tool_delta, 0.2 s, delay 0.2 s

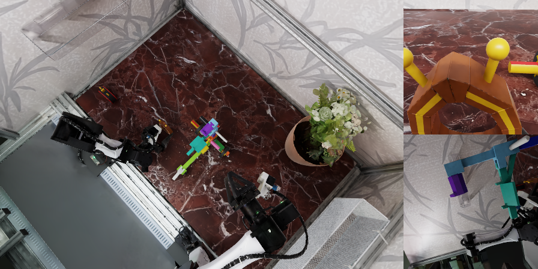R 85 810 42, -55 14 82, -13 96 -25, 46. L -161 1110 261, 62 27 74, 76 1 -65, 67. Camera 1166, 0 98 21, 100 0 0

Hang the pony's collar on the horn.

R500500500500500500499 L585500477499503500459
